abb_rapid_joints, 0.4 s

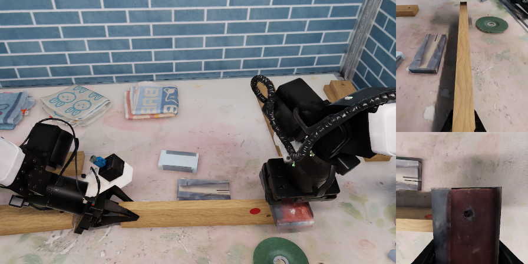R joints 33 76 48 -46 9 27, 239 -178 93, 31 3 -95, 9 -100 -1, 62. L joints -13 100 32 3 59 61, 242 99 41, 2 -88 -47, -100 -2 0, 18. Camera -124 1 561, 75 -4 -66, -3 -100 3
T_ROB_R: MoveAbsJ [33.3,76.0,48.3,-45.8,8.8,26.8], vmax, fine, tool0;
T_ROB_R: g_MoveTo 62.2;
T_ROB_L: MoveAbsJ [-13.3,99.6,32.2,2.9,58.8,60.7], vmax, fine, tool0;
T_ROB_L: g_MoveTo 18.1;

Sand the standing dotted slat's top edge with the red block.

T_ROB_R: MoveAbsJ [36.9,77.5,50.0,-45.6,11.8,33.0], vmax, fine, tool0;
T_ROB_R: g_MoveTo 22.0;
T_ROB_L: MoveAbsJ [-13.5,99.4,32.3,2.3,57.6,60.9], vmax, fine, tool0;
T_ROB_L: g_MoveTo 0.0;
